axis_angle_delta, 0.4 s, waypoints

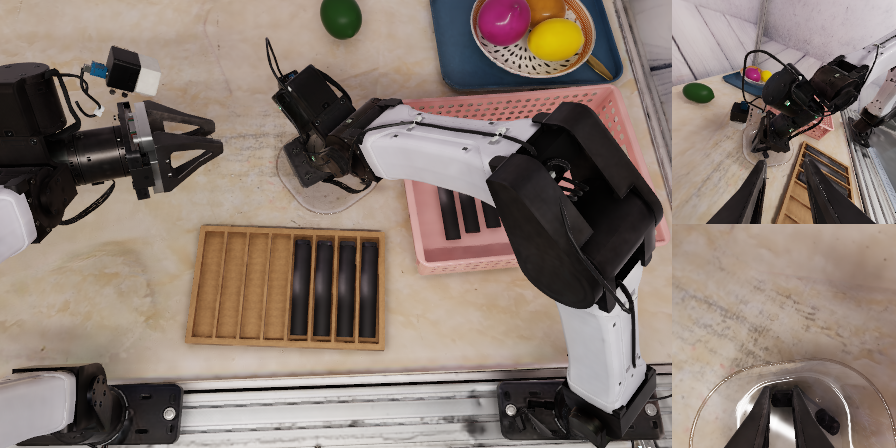R 374 39 16, 42 24 -88, 50 -86 0, 19. L 301 157 190, 30 -93 -20, -87 -35 35, 33. Camera -5 16 710, 36 -2 -93, -1 -100 1

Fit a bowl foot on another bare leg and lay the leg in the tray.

right position: -0.5 -0.6 4.5; rotation: 0.73 0.68 -0.13 6.3; gripper: 1.2
left position: 0.0 0.0 0.0; gripper: 3.3
